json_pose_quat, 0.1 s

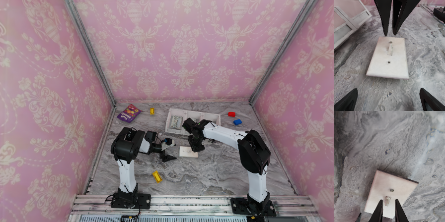R 285 -34 61, 4 4 -100, -95 -31 -5, 16. L 280 87 28, 5 -93 -37, -100 -6 3, 87. Camera -134 88 897, 65 5 -76, 5 -100 -3
{"right": {"position": [0.285, -0.034, 0.061], "rotation": [0.027, -0.809, 0.587, -0.003], "gripper": 0.016}, "left": {"position": [0.280, 0.087, 0.028], "rotation": [0.392, 0.610, -0.561, 0.399], "gripper": 0.087}}

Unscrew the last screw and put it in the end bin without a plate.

{"right": {"position": [0.285, -0.034, 0.062], "rotation": [0.026, -0.809, 0.587, -0.002]}, "left": {"position": [0.281, 0.087, 0.031], "rotation": [0.391, 0.607, -0.562, 0.404], "gripper": 0.088}}
